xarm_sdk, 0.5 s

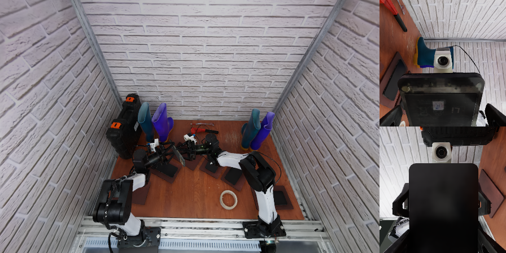R 354 103 206, -8 100 -1, -2 -1 -100, 73. L 375 137 207, 51 -86 -2, 2 -1 100, 93. Camera -78 74 936, 64 -4 -77, -6 -100 1
right.set_servo_cartesian([353.8, 102.7, 206.1, -90.5, 1.1, 4.6])
right.set_gripper_position(664)
left.set_servo_cartesian([375.3, 137.0, 207.1, 90.9, 1.0, 30.6])
left.set_gripper_position(845)

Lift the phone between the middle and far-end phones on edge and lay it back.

right.set_servo_cartesian([353.8, 102.7, 206.0, -90.5, 1.0, 4.6])
right.set_gripper_position(545)
left.set_servo_cartesian([376.2, 135.0, 205.2, 91.1, 1.2, 30.7])
left.set_gripper_position(548)
